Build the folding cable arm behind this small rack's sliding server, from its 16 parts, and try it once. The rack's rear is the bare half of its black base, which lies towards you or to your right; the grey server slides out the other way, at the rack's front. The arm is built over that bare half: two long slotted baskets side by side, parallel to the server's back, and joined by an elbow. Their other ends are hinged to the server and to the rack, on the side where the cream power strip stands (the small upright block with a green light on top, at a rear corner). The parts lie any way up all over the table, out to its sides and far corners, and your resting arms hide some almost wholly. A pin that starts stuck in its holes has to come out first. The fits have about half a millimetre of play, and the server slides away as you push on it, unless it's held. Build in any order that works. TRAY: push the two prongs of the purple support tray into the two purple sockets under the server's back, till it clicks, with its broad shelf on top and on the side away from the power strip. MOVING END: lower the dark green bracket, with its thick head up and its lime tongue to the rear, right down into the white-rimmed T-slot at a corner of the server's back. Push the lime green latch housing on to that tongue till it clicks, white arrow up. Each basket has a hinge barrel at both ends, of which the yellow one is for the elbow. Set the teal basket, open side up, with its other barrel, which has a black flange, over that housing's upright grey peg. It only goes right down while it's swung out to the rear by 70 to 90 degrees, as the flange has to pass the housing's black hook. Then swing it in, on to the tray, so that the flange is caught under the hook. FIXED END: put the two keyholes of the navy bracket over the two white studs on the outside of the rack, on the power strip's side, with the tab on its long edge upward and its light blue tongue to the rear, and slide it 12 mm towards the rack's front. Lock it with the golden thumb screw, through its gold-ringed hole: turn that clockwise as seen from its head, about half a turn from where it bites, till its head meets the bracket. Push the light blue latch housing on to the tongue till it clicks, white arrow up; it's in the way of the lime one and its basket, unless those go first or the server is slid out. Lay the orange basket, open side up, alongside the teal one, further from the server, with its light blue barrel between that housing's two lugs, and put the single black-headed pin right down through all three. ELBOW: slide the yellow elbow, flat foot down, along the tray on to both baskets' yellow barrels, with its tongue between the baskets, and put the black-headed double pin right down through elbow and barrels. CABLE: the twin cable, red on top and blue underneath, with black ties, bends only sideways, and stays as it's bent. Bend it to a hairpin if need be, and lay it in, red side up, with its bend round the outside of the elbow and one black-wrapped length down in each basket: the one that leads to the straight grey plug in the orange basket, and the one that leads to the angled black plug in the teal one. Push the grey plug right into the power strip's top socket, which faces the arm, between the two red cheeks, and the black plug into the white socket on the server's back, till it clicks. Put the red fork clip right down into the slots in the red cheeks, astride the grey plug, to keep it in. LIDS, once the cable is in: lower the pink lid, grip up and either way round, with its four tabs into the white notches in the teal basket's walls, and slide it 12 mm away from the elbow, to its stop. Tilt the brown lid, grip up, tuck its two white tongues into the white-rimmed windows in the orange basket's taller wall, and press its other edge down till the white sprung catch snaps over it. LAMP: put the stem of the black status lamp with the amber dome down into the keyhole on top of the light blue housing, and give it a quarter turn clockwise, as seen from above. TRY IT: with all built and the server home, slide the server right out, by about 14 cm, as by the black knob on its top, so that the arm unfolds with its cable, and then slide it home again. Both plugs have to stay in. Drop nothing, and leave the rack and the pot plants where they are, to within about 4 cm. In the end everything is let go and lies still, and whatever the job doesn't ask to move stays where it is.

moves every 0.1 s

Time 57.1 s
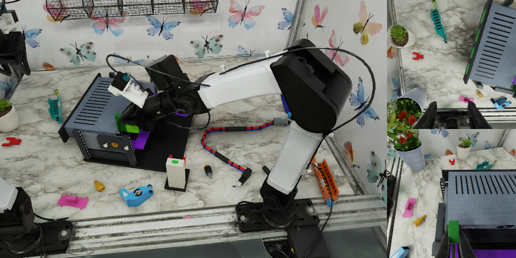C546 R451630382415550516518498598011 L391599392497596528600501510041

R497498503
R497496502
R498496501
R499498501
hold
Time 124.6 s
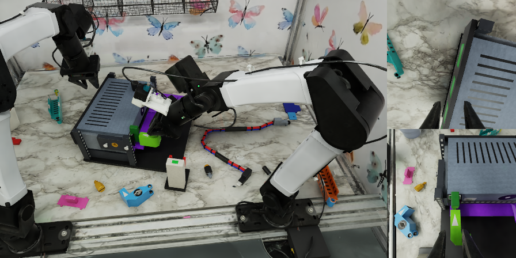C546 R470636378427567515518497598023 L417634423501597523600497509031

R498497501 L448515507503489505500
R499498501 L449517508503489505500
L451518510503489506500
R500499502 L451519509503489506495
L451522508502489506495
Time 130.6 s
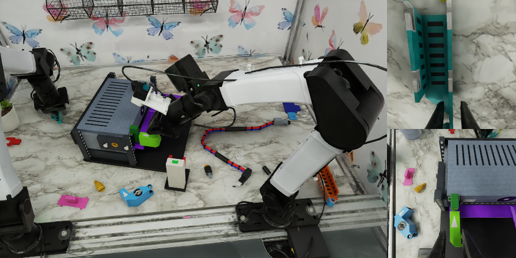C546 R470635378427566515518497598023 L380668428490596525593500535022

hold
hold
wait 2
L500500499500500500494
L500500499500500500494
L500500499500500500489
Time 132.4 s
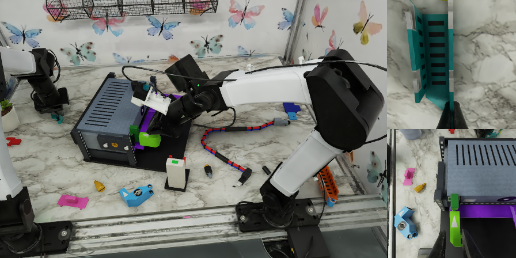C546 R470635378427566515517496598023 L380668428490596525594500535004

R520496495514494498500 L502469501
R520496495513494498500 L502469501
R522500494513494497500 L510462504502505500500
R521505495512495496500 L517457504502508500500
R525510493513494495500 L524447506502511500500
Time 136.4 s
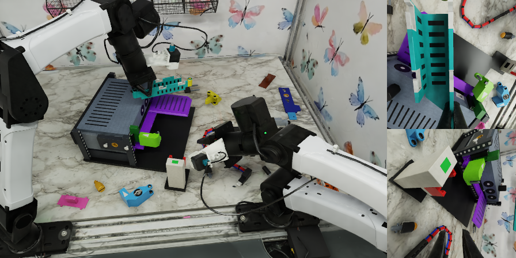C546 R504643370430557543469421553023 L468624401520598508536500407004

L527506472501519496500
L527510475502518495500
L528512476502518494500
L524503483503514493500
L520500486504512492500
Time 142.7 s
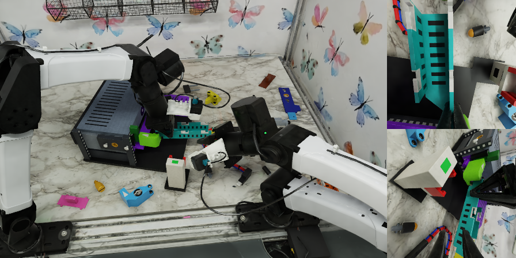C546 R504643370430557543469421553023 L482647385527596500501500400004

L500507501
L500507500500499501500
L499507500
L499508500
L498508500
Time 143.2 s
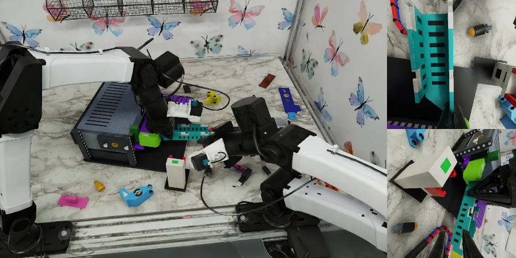C546 R504643370430557543469421553023 L482648385527596500500500400004

L499507500
L498507500
L498507500
L498506500
L499506500
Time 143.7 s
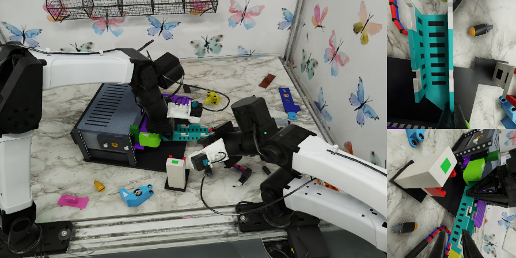C546 R504643370430557543469421553023 L482649385527596500501500400004

L499504500
L498503500
L498503500
L498503500
L498503500
L498503500
L498503500
L499502499
L499502499
L498502500
L498502500
L498502500
L499502499
L499502499
L499502499
L499501502500492500500
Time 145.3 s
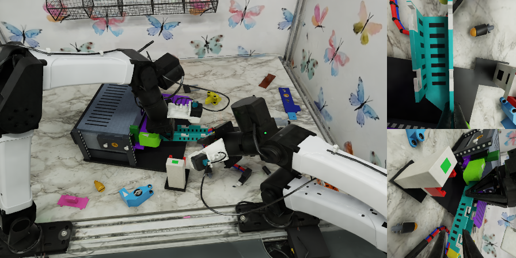C546 R504643370430557543469421553023 L482649385527596500502500400004

L499500505500484499500
L500499508500478498500
L500498510501474497500
L499498510501472497500
L499497511501471497500
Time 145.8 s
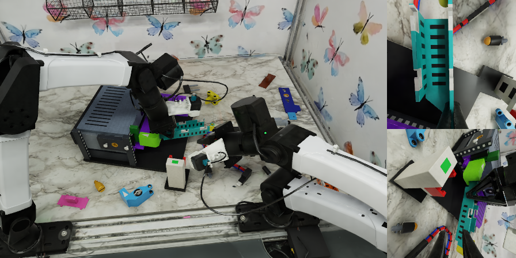C546 R504643370430557543469421553023 L482649387528596507527499404004

L498497511501471498500
L497497511501470498500
L496497511501470499500
L496497511501470499500
L495497510501470499500
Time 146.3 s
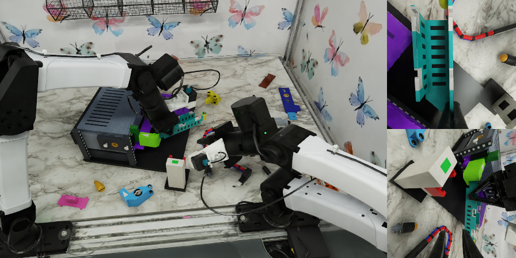C546 R504643370430557543469421553023 L481649390524596517558499419004

L494497510501470499500
L494497509501470499500
L493497511501465499500
L491497511500461498500
L490497513500457497504
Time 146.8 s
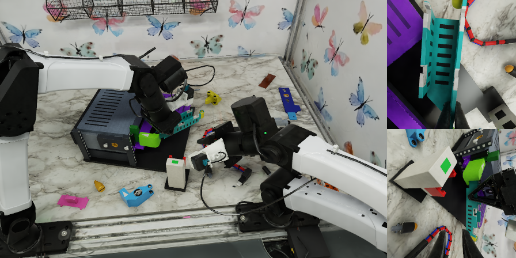C546 R504643370430557543469421553023 L480649390520596522572501430007

L487497514500453497500
L485497515500450498504
L483498516500448498500
L481498518501446498504
L482498517501451498504
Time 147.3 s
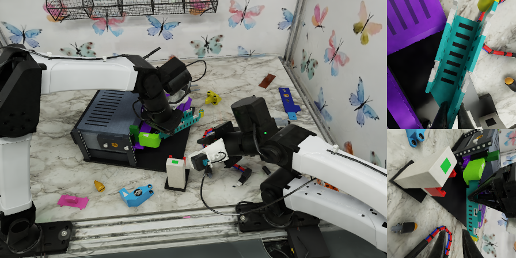C546 R504643370430557543469421553023 L480649390513596525586501449015

L482498517502457498504
L482498517502462497500
L483498517502464497504
L483498517502466498500
L483498517502467498500
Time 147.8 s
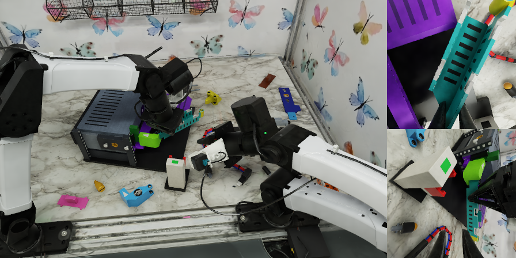C546 R504643370430557543469421553023 L480649390512596525590501457017

L483498517503468498500
L483498517503469498504
L483499517503469498500
L483498517503470498500
L483499517503470499500
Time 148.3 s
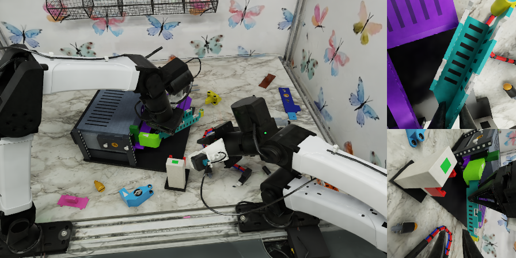C546 R504643370430557543469421553023 L480649390511596525591500458018

L483499517503470499500
L483498517503470499500
L500500500500500500500
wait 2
L499500501500497499500
L499500501500496499500
L499500501500496499500
L498500501499492499500
L497500502499489499500
L496500502499486499500
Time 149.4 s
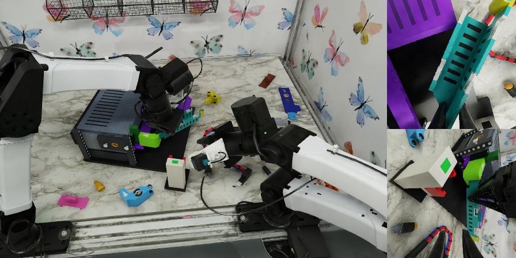C546 R504643370430557543469421553023 L480649390511596526590501456018

L495500503499483499500
L494500503499480499500
L493500503499477499500
L492499504499474499500
L491500504499471498500
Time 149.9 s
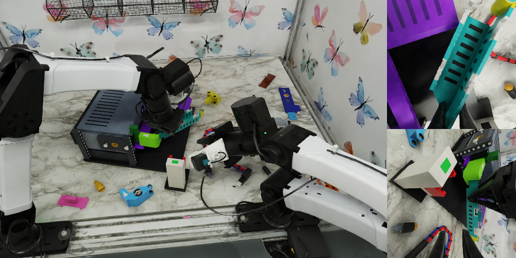C546 R504643370430557543469421553023 L480649390510596526591502458018

L490499505499469498500
L489499505498467498500
L488500506498465497500
L487500506498463497504
L487500506499465497500
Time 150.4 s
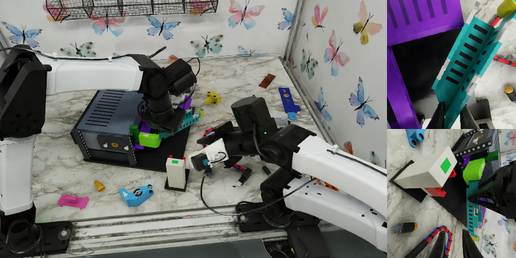C546 R504643370430557543469421553023 L480649390507596527593503463020

L488500506499466497500
L488500506499468496500
L488500506499468496500
L488500506499469496504
L488500506499469496500
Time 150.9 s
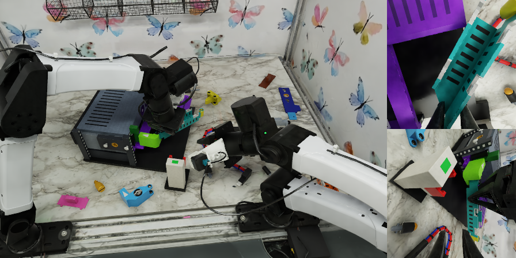C546 R504643370430557543469421553023 L480649390506596527594504465021

L488500506499469496500
L488500506499469496500
L488500506499470496500
L488500506499470497500
L488500506499470497500
L488500506499470496500
L488500506499470496500
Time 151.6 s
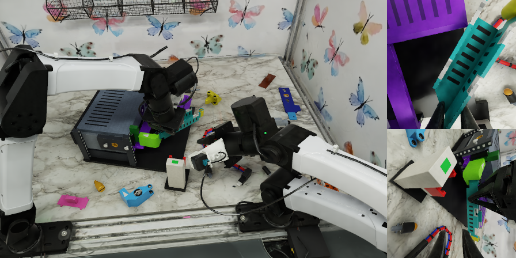C546 R504643370430557543469421553023 L480649390506596527594503467021

L487500506499468496500
L486500506499465496500
L486500506499463496500
L485500506500461496500
L484500506500459496504
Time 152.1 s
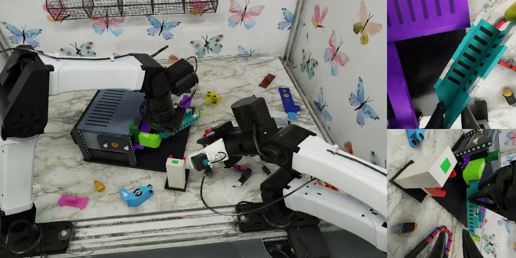C546 R504643370430557543469421553023 L480649390505596527595503470023

L483500506500457496500
L483500506500456495500
L482500506500455495500
L481500506500453495504
L480500506500451495500
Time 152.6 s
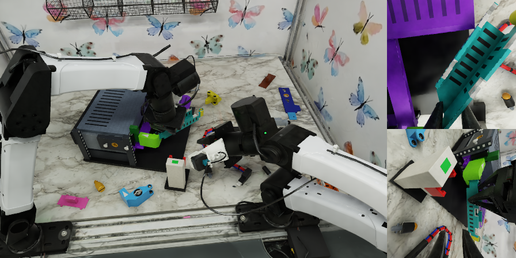C546 R504643370429557543469421553023 L480649390503596527597504476025

L480500506500452495500
L480501506500454495504
L480501506501456495500
L480501506501456495500
L480501506501457495500
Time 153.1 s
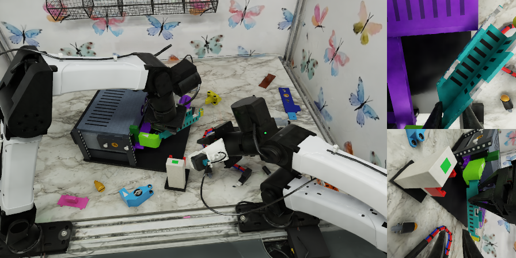C546 R504643370429557543469421553023 L480648390502596527598504479026

L480501506500458495500
L480501506500458495500
L480501506500458495500
L480501506500458495500
L480501506500458495500
L480501506500458495500
L480501506500458495500
L480501506500458495500
L500500500500500500500
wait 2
L498500499499497500500
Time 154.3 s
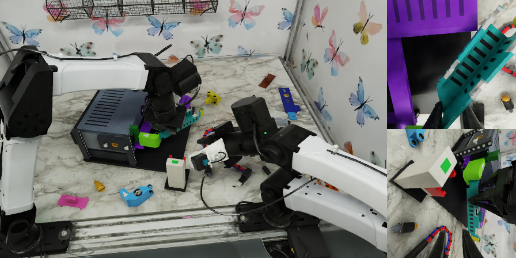C546 R504643370429557543469421553023 L480648390502596527598505478027

L498500499499496500500
L497500500499493500500
L495500500499490500500
L495500500499487499500
L494500500499484499500
L493500501499480499500
L492499501499477499500
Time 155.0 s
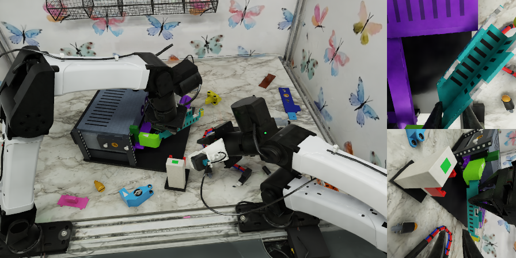C546 R504643370429557543469421553023 L480648390500596527598506479027

L492499502500478498500
L493499502500479497500
L493499502500479497500
L493499502500479497500
L493499502500479497500
L493499502500479497500
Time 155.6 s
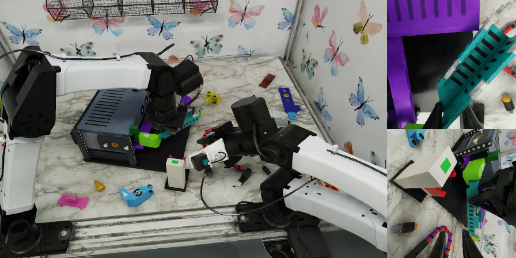C546 R504643370429557543469421553023 L480648390499596527598506480027

L493499502500480497500
L493500502500480497500
L494500502500481497500
L494500502501481497504
L494500502501482497500
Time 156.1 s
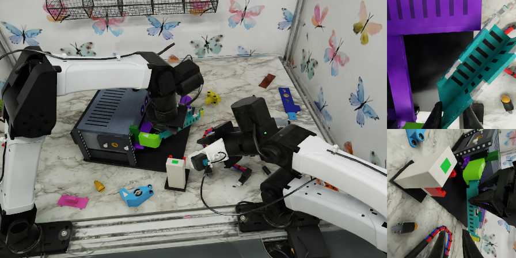C546 R504643370429557543469421553023 L480648390499596527598506482027

L494500502501482497500
L494500502501483497500
L494500502501483497500
L494500502501483497500
L494500502501483497500
L494500502501483497500
L496500501500490498500
L498500499499496500500
L498500499499496500500
L497500500499496499500
L497500500499496499500
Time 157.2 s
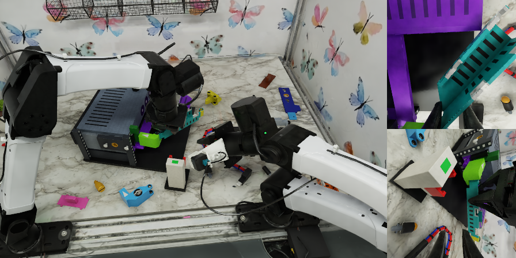C546 R504643370429557543469421553023 L480648390498596526598506482028

L498500500500496499500
L498500499500496499500
L497500500499496499500
L497500500499496499500
L497500500499496499500
L498500499500496499500
L498500499500496499500
L498500500500496499500
L498500500499496499500
L498500500499496499500
L497500499500496499500
L498500499500496499500
L498500500500496499500
L498500500499496499500
L498500500500496499500
L498500499499504499509
L498500499498512498500
L499501499497520498514
L500501499497528498500
L504500497496537499495
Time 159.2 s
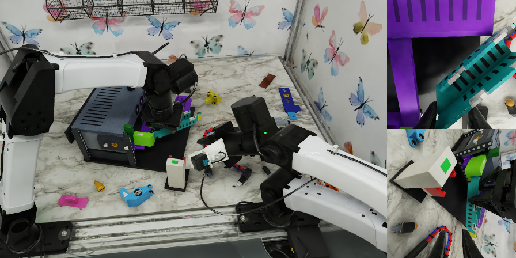C546 R504643370429557543469421553023 L477649392500597524598505482039

L513497495497545497488
L517496496498549496488
L518496497499549495491
L518495497500551495491
L519494498501552494493
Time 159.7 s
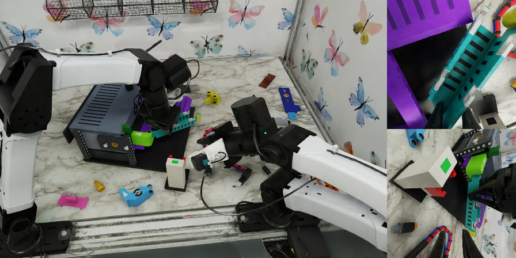C546 R504643370429557543469421553023 L477650392508598516589500454023

L519493498502545495500
L519493498504538495500
L521492499505532495500
L522491499506529494500
L523491499506528494500
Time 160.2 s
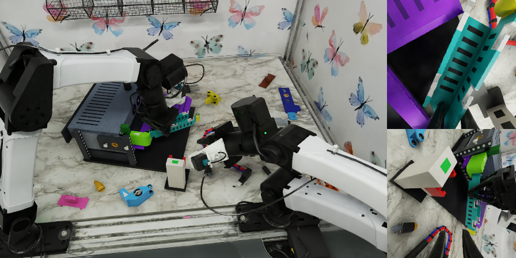C546 R504643370429557543469421553023 L476651392509599512582499443021

L523490499506527493500
L523490500506526493500
L522490499505524494500
L518490498505522495500
L514491497504519497500
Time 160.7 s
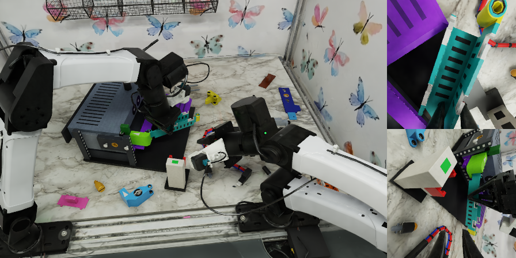C546 R504643370429557543469421553023 L479651393515598513577497436021

L510492497503517498500
L507493497503514499500
L504493498503512500500
L502493500503509500500
L501493501502506500500
